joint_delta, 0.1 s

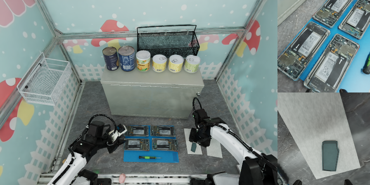R joints 12 77 48 -57 -1 34, 217 -261 73, 6 1 -100, -39 -92 -3, 45. L joints -19 49 31 -32 30 32, 205 151 135, 38 -65 -66, -87 -50 0, 27. Camera -91 35 908, 62 3 -78, 2 -100 -3

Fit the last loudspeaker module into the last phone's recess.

R498503496472504502501 L497486515493522496501
